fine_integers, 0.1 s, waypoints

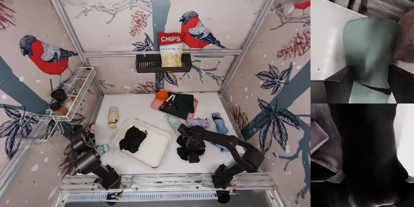R 168 -153 24, -8 0 -100, -99 -7 8, 38. L 176 485 25, -3 11 -99, 94 33 1, 37. Camera -131 62 875, 65 0 -76, -1 -100 -1
16773,-15316,2430,22512,-21090,-930,3796,17561,48542,2452,-17599,-24910,-1135,3693

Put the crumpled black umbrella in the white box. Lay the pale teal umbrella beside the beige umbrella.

16751,-15308,2419,22356,-21200,-1015,1011,17634,48547,2539,-17585,-24938,-1132,1038
